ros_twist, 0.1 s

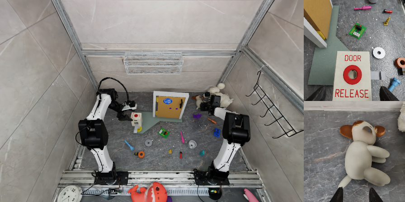R 523 -375 78, 73 2 -69, 3 -100 0, 36. L 340 196 205, -5 -70 -71, -100 8 0, 71. Camera -120 63 901, 64 0 -77, 0 -100 0

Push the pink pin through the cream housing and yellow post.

right_twist: {linear: {x: -0.147, y: 0.059, z: -0.013}, angular: {x: 0.05, y: 0.31, z: -0.03}}
right_gripper: {position: 0.035}
left_twist: {linear: {x: 0.000, y: 0.000, z: 0.000}, angular: {x: 0.00, y: 0.00, z: 0.00}}
left_gripper: {position: 0.070}
